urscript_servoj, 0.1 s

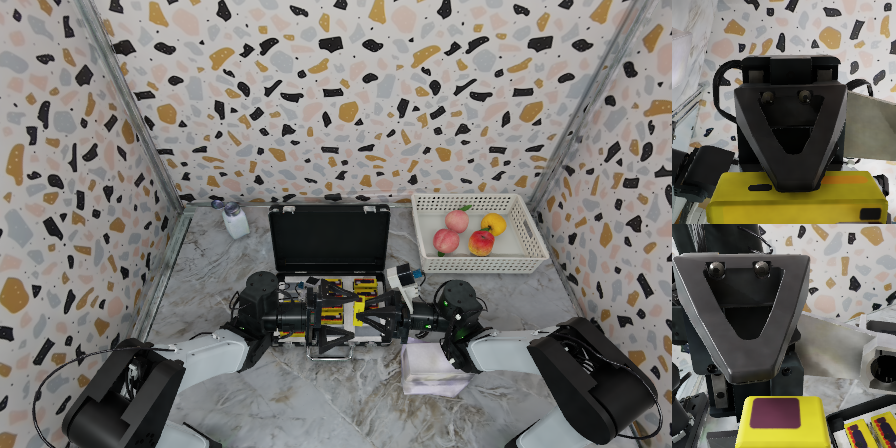R joints 29 92 30 64 -57 22, 250 -6 198, 8 100 0, 94 -8 -34, 24. L joints -27 83 31 42 59 -101, 239 21 196, 6 -99 -9, 35 -6 94, 94. Camera -126 47 873, 67 0 -74, 1 -100 0
servoj([0.4976, 1.6079, 0.5182, 1.1113, -0.9895, 0.3843]) # right
rq_move(189) # right
servoj([-0.4686, 1.4544, 0.5389, 0.7289, 1.0370, -1.7641]) # left
rq_move(2) # left

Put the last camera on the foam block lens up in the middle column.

rq_move(216) # right
servoj([-0.4831, 1.4899, 0.5640, 0.7641, 0.9994, -1.7907]) # left
rq_move(0) # left
